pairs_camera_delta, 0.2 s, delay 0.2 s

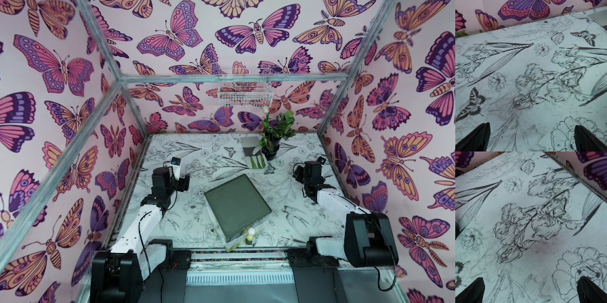R 396 115 929, 31 -15 94, 85 48 -21, 87. L -220 107 877, 15 -32 93, 97 22 -8, 74. Camera 902, -1 -64 -77

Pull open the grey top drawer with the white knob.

R: position x=-44 y=+20 z=-109 rotation rx=-6.1 ry=+11.9 rz=-6.2 grip=-5 | L: position x=+78 y=+7 z=-92 rotation rx=-12.1 ry=+11.9 rz=+24.5 grip=-14
